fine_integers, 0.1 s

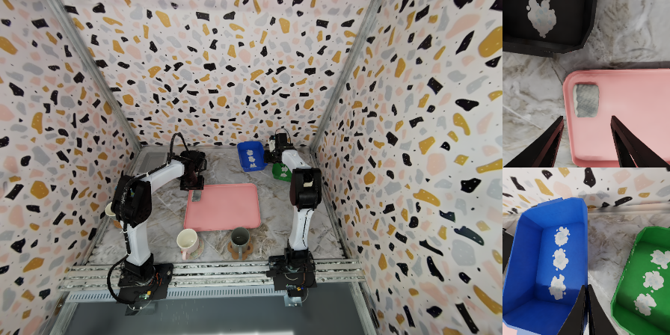R 522 -251 126, 58 27 -77, 10 -96 -26, 4. L 370 143 71, 15 0 -99, -2 -100 -1, 62. Camera -180 -62 891, 64 -9 -76, -8 -100 5
52218,-25096,12638,-27210,-262,-8870,417,37036,14311,7140,-31272,299,-2384,6182

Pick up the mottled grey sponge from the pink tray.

52239,-25095,12654,-27205,-264,-8885,0,37507,14333,5945,-31263,297,-2368,5660
